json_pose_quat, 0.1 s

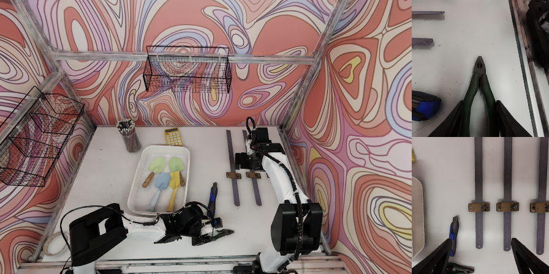R 386 -281 168, 36 12 -93, -1 -99 -13, 89. L 155 -134 25, 5 -73 -68, -100 -7 0, 51. Camera -77 -74 910, 64 -4 -76, -3 -100 3
{"right": {"position": [0.386, -0.281, 0.168], "rotation": [0.063, -0.981, 0.019, -0.183], "gripper": 0.089}, "left": {"position": [0.155, -0.134, 0.025], "rotation": [0.274, 0.671, -0.623, 0.294], "gripper": 0.051}}

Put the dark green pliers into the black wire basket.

{"right": {"position": [0.342, -0.321, 0.210], "rotation": [0.022, -0.960, 0.006, -0.280], "gripper": 0.090}, "left": {"position": [0.156, -0.134, 0.044], "rotation": [0.275, 0.670, -0.623, 0.296], "gripper": 0.010}}
